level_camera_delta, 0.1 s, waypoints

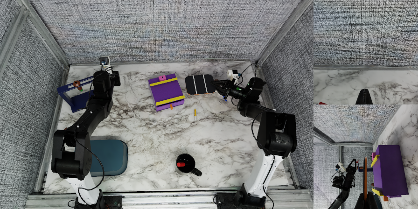R 274 780 497, -88 7 47, 7 100 -2, 4. L -224 728 544, -4 29 96, 100 1 4, 0. Camera 914, 0 90 44, 100 0 0

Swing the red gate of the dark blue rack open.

R500500499501500500496 L502495464505499500500
